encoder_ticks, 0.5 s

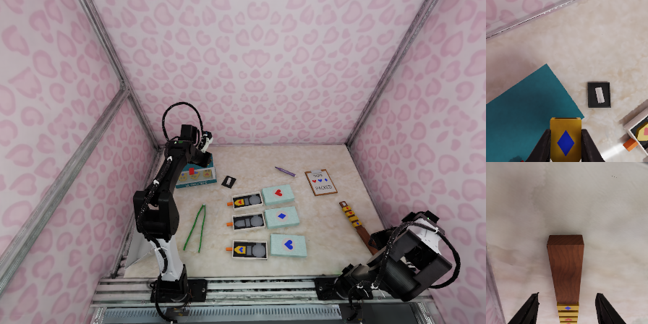R joints -56 78 47 -55 -11 109, 153 -473 59, 20 5 -98, -26 97 0, 52. L joints -5 111 103 -51 12 17, 485 230 184, 48 -24 -84, -43 -90 1, 27. Camera -112 66 893, 64 0 -77, -1 -100 0
1407,2933,2580,1426,1917,3289,52,1994,3306,3217,1472,2186,2246,27

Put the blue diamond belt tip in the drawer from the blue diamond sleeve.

1407,2933,2580,1426,1917,3289,51,1953,3177,3082,1465,2263,2379,0
